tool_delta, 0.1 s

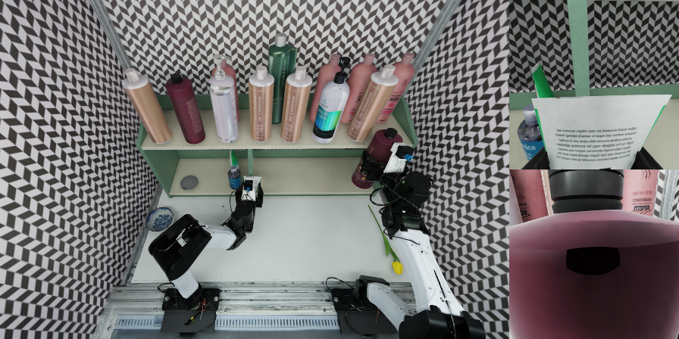R 401 509 476, 0 -7 100, 100 1 0, 77. L -20 699 491, 11 0 99, 99 0 -11, 60. Camera 899, -1 78 63, 100 1 0

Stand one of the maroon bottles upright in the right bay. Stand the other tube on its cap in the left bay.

R486489498498505500460 L500461495500500502460
